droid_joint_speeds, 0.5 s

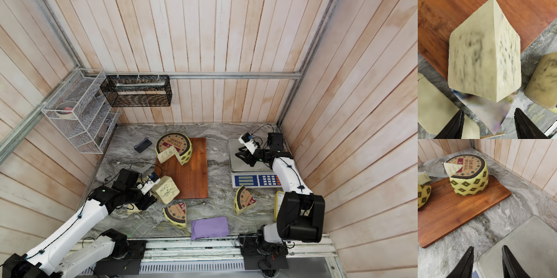R joints -8 83 60 -28 -50 -44, 367 -225 197, 50 71 -50, 82 -58 -1, 31. L joints -22 54 38 -47 10 19, 196 193 106, 34 -34 -88, -69 -72 1, 62. Camera -114 -66 890, 63 -2 -77, -2 -100 0

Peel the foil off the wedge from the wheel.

[0.00, 0.00, 0.00, 0.00, 0.00, 0.00, 0.68, -0.05, 0.06, 0.32, -0.25, -0.05, 0.24, 0.16]
